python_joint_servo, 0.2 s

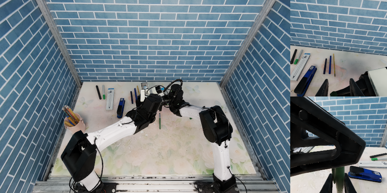R joints 25 126 83 42 -73 0, 403 59 204, -13 99 -1, 99 13 -2, 17. L joints -46 94 72 -3 -49 -23, 405 59 273, 96 7 -27, 10 -99 8, 33. Camera -120 73 888, 64 -2 -77, -1 -100 1
right.servo_j([0.443, 2.194, 1.445, 0.735, -1.273, 0.004])
right.gripper.move(0.017)
left.servo_j([-0.804, 1.636, 1.262, -0.045, -0.850, -0.407])
left.gripper.move(0.033)

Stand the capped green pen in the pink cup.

right.servo_j([0.442, 2.189, 1.443, 0.741, -1.273, 0.003])
right.gripper.move(0.000)
left.servo_j([-0.806, 1.669, 1.247, -0.143, -0.873, -0.464])
left.gripper.move(0.034)
